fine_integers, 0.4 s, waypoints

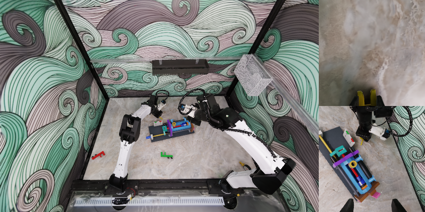R 313 -86 319, 59 41 -70, 80 -37 47, 45. L 533 76 18, 36 -35 -87, -70 -71 0, 22. Camera -114 61 905, 64 1 -77, -1 -100 -2
31312,-8636,31910,22659,17421,12044,4456,53252,7634,1763,26437,-10856,7092,2190

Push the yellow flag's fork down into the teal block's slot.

34244,-3465,29703,23876,18416,14026,4539,52483,7970,5883,26693,-9227,6506,0
